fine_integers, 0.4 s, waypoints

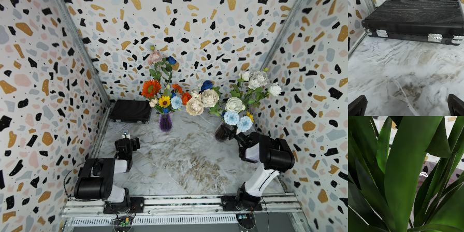R 409 -295 157, 85 52 4, 52 -86 0, 71. L 354 338 73, 88 21 -43, 19 -98 -9, 93. Camera -130 61 881, 64 -2 -76, -2 -100 1
40891,-29479,15708,-18742,-5218,-19455,7133,35434,33805,7302,-25094,-1680,-15649,9300

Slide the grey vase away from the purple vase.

41008,-29704,15905,-18805,-4961,-19536,6634,35441,33807,7313,-25090,-1682,-15655,9300
